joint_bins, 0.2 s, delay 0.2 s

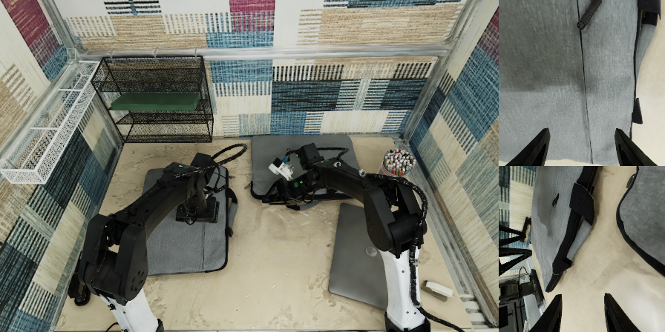R joints 21 124 91 -33 -51 10, 397 -8 81, -6 82 -57, 34 -52 -78, 40. L joints -20 100 78 -61 -4 -15, 329 199 96, 12 3 -99, -7 -100 -4, 67. Camera -124 40 876, 64 1 -77, -1 -100 -3

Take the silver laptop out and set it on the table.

128 125 123 133 127 136 112 117 155 165 120 119 123 124
